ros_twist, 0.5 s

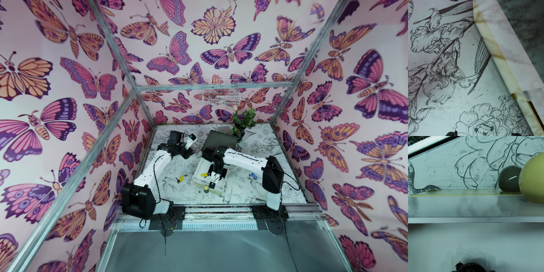R 165 10 105, -24 9 -97, 37 93 -1, 22. L 331 169 181, 43 -46 -78, -72 -69 0, 36. Camera -113 69 877, 63 1 -77, -1 -100 -3

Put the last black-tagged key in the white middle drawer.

right_twist: {linear: {x: 0.000, y: 0.000, z: 0.000}, angular: {x: 0.00, y: 0.00, z: 0.00}}
right_gripper: {position: 0.017}
left_twist: {linear: {x: 0.000, y: 0.000, z: 0.000}, angular: {x: 0.00, y: 0.00, z: 0.00}}
left_gripper: {position: 0.036}
